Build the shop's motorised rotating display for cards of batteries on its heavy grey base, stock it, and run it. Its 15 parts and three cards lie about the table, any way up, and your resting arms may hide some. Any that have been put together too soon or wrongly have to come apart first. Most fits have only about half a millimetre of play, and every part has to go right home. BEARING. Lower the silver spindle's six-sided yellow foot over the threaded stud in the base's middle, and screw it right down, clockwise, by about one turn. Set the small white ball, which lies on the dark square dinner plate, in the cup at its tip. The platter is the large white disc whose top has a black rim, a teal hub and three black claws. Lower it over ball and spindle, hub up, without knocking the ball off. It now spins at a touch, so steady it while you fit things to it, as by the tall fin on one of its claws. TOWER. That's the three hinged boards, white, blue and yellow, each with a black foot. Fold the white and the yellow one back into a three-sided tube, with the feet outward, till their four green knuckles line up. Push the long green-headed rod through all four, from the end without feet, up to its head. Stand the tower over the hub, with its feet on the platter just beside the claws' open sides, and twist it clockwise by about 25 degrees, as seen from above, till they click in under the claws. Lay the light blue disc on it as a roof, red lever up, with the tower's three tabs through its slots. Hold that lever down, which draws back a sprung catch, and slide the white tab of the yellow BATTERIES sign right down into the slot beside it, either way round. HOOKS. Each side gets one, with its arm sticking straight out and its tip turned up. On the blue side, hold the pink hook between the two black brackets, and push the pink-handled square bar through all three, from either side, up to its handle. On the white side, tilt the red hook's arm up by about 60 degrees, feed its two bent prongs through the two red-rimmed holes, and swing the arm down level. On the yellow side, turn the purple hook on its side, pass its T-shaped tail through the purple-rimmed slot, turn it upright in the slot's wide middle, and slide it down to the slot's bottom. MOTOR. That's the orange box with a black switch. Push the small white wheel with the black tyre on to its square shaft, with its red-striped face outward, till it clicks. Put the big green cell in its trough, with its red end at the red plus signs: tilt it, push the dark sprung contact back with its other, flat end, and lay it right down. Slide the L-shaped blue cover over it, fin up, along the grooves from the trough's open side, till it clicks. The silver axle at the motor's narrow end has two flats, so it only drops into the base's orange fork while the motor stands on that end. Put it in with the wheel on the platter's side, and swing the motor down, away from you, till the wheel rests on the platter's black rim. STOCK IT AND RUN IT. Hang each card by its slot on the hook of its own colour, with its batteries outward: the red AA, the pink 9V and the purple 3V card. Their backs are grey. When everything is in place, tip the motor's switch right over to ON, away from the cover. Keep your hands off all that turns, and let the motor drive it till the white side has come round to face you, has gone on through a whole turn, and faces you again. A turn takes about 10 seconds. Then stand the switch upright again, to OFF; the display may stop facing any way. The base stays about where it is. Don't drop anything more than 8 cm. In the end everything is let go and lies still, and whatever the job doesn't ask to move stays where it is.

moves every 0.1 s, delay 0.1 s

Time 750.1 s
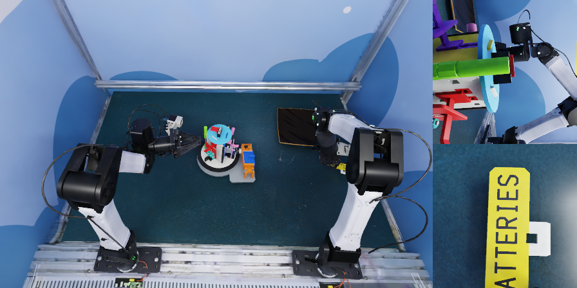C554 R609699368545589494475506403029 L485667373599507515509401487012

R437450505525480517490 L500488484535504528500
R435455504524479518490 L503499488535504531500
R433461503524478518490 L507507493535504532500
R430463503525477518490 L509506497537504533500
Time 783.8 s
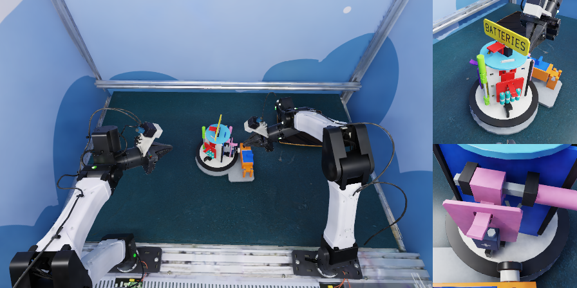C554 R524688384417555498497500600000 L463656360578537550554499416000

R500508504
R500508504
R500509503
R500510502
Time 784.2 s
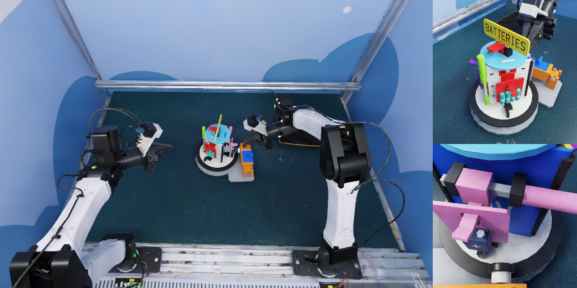C554 R523688386417555498497500600000 L463656360578537550554499416000

R501511502
R501511502
R501510501
R501508501
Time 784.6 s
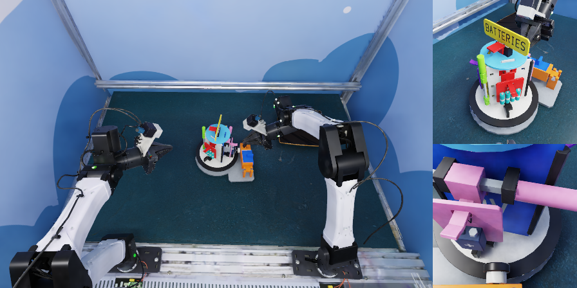C554 R523690387417555497497501600000 L463656360578537550554499416000

R501506501
R501506501
R501506500
R501506500
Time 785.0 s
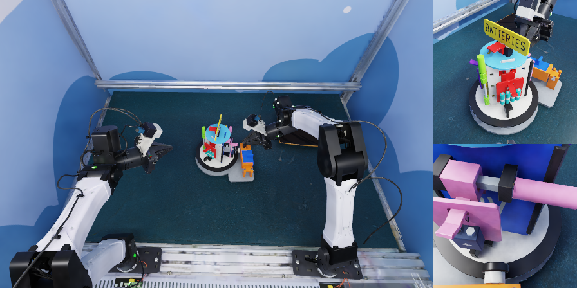C554 R523690387417555497497501600000 L463656360578537550554499416000

R501506500
R501506500
R501505499
R501503500
hold
R501499500
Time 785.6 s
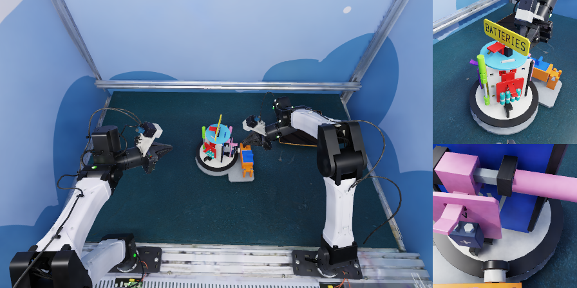C554 R523691387417556497498502600000 L463656360578537550554499416000

R501497499
R502492500
R503487501
R509481507
R514478512
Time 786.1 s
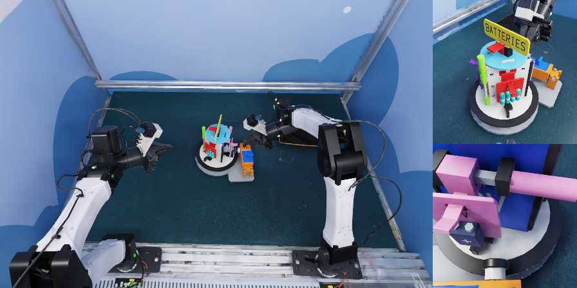C554 R524690387417556497498503600000 L463656360578537550554499416000

R515481512
R513489507
R508496500497499500500
R505498498497499501500
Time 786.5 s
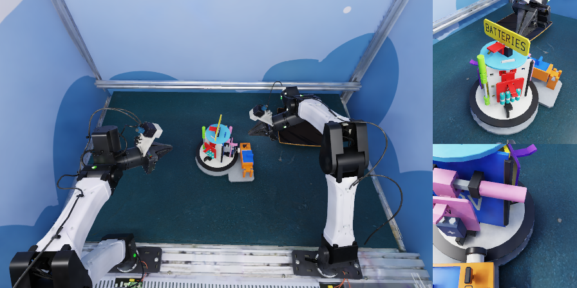C554 R529684393417556500499500600000 L463656360578537550554499416000

R504496499
R504495501
R504494502
R504494502
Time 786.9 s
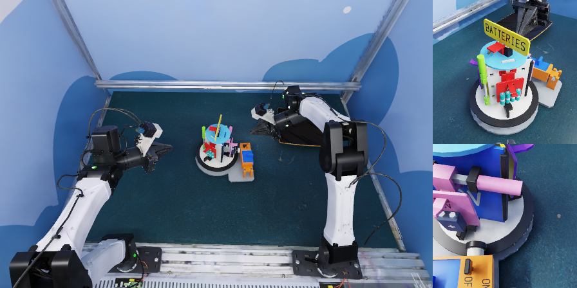C554 R531683394417556499499501600000 L463656360578537550554499416000

R502495500
R501496499
R499497497
R498498497
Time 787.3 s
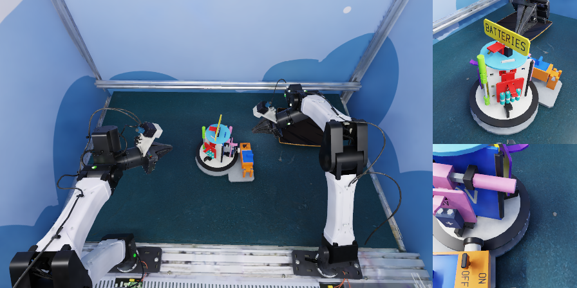C554 R532682395418557499499502600000 L463656360578537550554499416000

R498498498
R498498498
R498498498
R498497499
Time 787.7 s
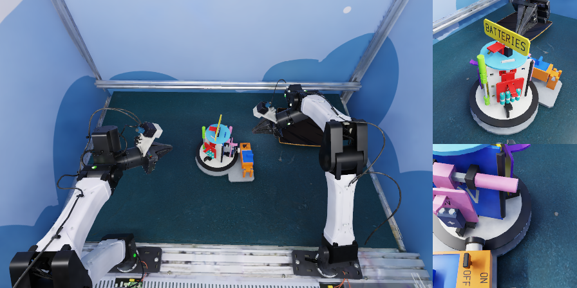C554 R532683394418557498499502600000 L463656360578537550554499416000

R498497499
R498498499
R499498500
hold
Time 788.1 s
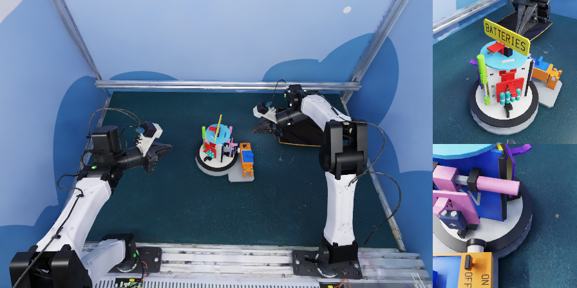C554 R532682394417556498499502600000 L463656360578537550554499416000

hold
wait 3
R497502496
R494503492500499499500
R490506484
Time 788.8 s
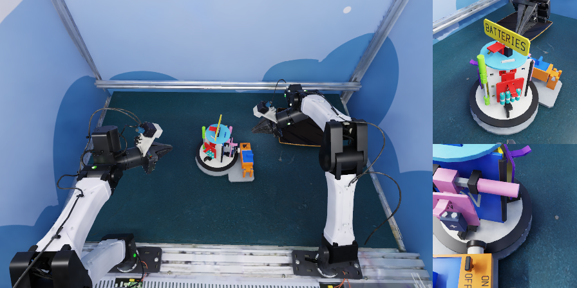C554 R532682394417555497498502600000 L463656360578537550554499416000

R487506477
R482502472
R481495473505500500500
R483493481508501500500
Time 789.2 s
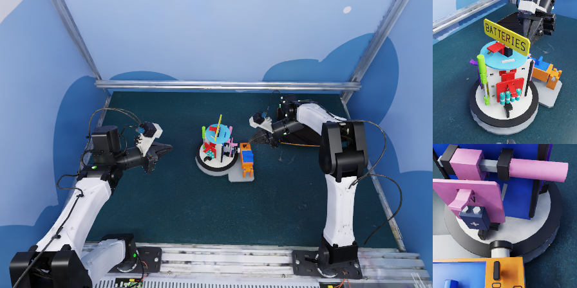C554 R528689385417555493497508600000 L463656360578537550554499416000

R486497486507501500500
R491500495506502500500
R495502501506502500500
R498499503505502499500
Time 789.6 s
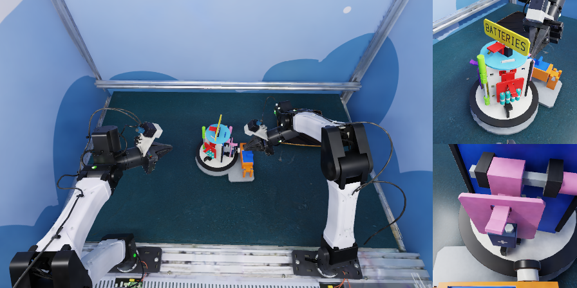C554 R524691380416555493496506600000 L463656360578537550554499416000

R499496503505502499500
R500495504504502499500
R501495504503502499500
R501494506503501499500
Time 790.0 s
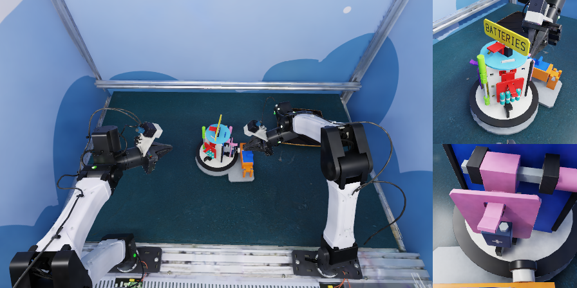C554 R523691381416554495497505600000 L463656360578537550554499416000

R502494508503501499500
R501495510503501499500
R501498510
R500502508
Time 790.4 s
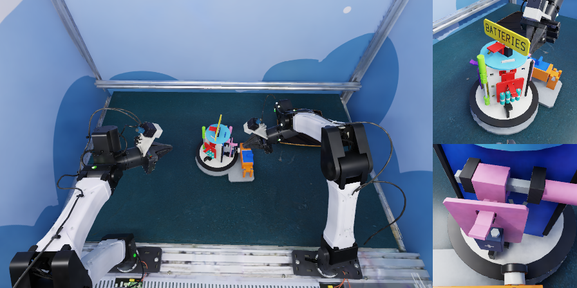C554 R523689382416554496497503600000 L463656360578537550554499416000

R500504508
R500504510
R500503511503501498500
R501504511504501498500
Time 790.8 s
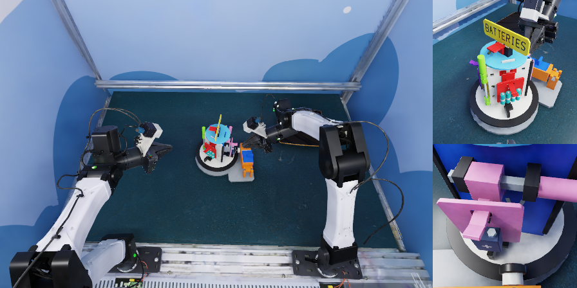C554 R523690383416554494497506600000 L463656360578537550554499416000

R501504511504501498500
R501505511504501499500
R501505512505501499500
R501505512506501498500
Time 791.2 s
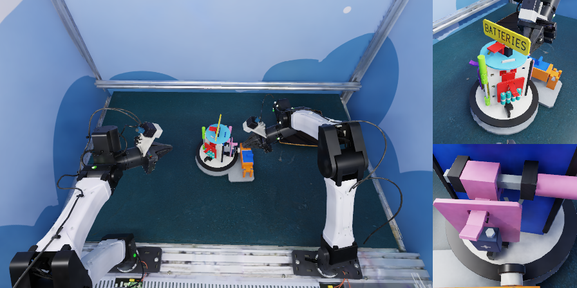C554 R523691383416554493497507600000 L463656360578537550554499416000

R501504513506501498500
R501503513506501498500
R501503512506501498500
R502503512506501498500
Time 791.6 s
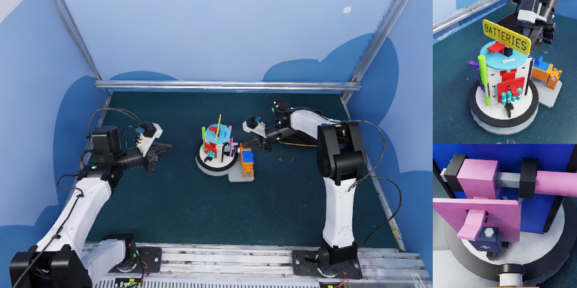C554 R523691384416554493497508600000 L463656360578537550554499416000

R502503511507501498500
R502503511507501498500
R502503511506501498500
R502503509505501498500
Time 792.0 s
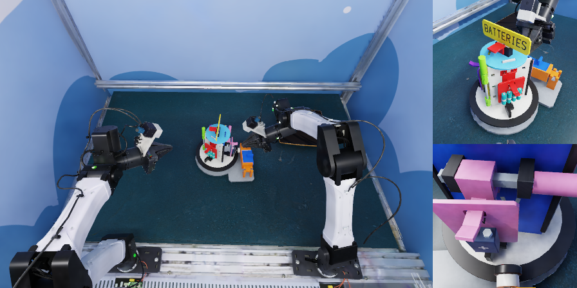C554 R522691385416554494497506600000 L463656360578537550554499416000

R502503504502501498500
R502503499
R502503499
R502503499
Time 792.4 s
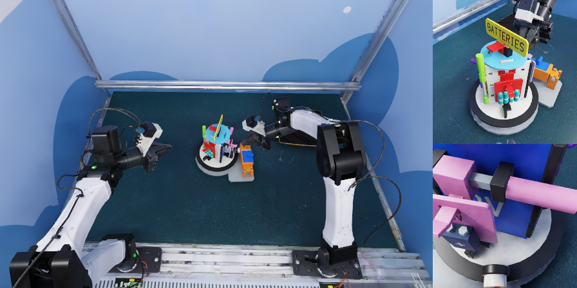C554 R522691387416554497497502600000 L463656360578537550554499416000

R502503499
R502503499
R502502499
R502502499
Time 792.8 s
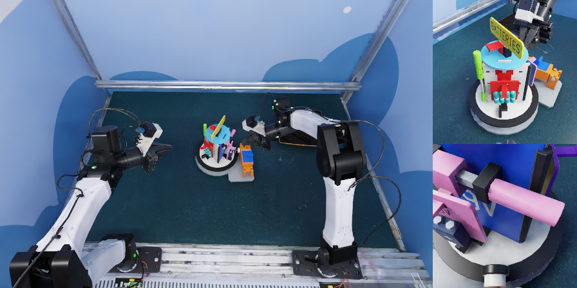C554 R522691387416554497497502600000 L463656360578537550554499416000

R502502498
R502502498
R502502498
R502501498
